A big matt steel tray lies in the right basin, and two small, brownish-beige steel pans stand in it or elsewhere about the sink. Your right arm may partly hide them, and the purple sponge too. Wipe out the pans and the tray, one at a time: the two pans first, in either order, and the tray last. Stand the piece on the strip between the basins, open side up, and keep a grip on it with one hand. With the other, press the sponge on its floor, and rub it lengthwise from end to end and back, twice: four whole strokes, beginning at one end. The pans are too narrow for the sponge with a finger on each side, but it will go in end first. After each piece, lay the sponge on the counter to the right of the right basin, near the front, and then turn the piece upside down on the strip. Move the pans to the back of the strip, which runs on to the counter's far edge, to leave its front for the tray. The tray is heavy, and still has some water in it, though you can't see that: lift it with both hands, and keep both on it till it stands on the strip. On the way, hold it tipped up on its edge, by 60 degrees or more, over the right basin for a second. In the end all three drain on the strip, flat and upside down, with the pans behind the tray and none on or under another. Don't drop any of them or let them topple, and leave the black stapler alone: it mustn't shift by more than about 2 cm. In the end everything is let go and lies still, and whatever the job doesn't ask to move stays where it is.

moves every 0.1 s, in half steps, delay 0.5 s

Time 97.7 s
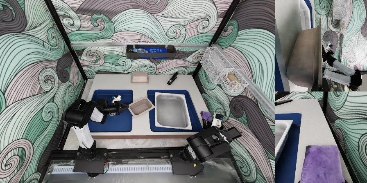C551 R629686340513546588599498486053 L485672359599501516501400501004

R500496504
R502496502
hold
hold
hold
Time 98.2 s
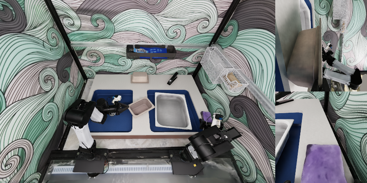C551 R628687340511546588599498488091 L485672359599501516501400501004

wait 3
R500470494 L500472500
R499444488 L500444500502500500498
R486428491492500502500 L500416504514500501498
R472432498486500505500 L499394510530498502498
R447466515469498514460 L501380522552498503498
